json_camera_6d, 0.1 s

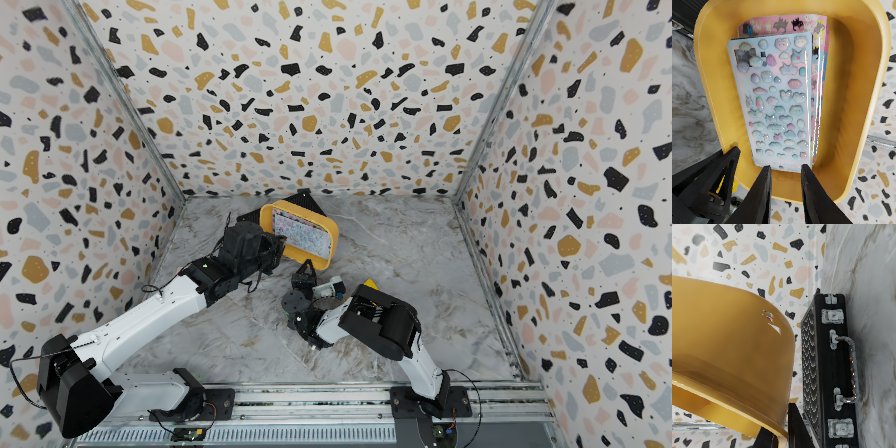R -82 121 871, 8 -75 66, 0 66 75, 6. L -145 50 781, 37 -26 89, 25 -90 -37, 24. Camera 880, 1 -64 -77
{"right": {"position": [-0.082, 0.121, 0.871], "rotation": [0.996, 0.062, -0.057, 0.001, 0.661, 0.750], "gripper": 0.006}, "left": {"position": [-0.145, 0.050, 0.781], "rotation": [-0.893, -0.362, 0.266, 0.254, -0.895, -0.366], "gripper": 0.024}}

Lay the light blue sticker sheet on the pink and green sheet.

{"right": {"position": [-0.082, 0.121, 0.871], "rotation": [0.996, 0.063, -0.056, 0.000, 0.661, 0.751], "gripper": 0.000}, "left": {"position": [-0.142, 0.037, 0.773], "rotation": [-0.894, -0.359, 0.269, 0.231, -0.882, -0.410], "gripper": 0.025}}
